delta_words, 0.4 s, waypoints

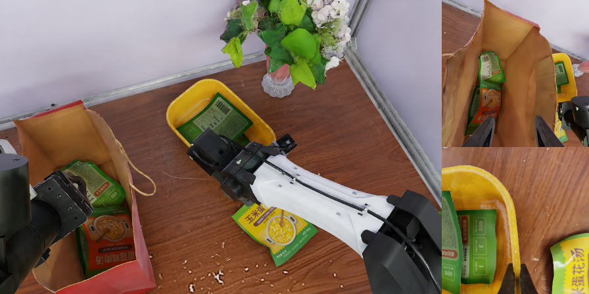R 58 713 302, 18 87 45, 61 26 -75, 8. L -221 471 169, -6 75 66, 82 -34 46, 46. Camera 774, -1 89 46, 100 1 0

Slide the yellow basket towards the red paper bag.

R left 1 up 26 near 6 tipnear 1 cw 2 tipright 1 open 26 L left 9 up 47 near 1 tipaway 9 ccw 6 tipleft 2 open 1
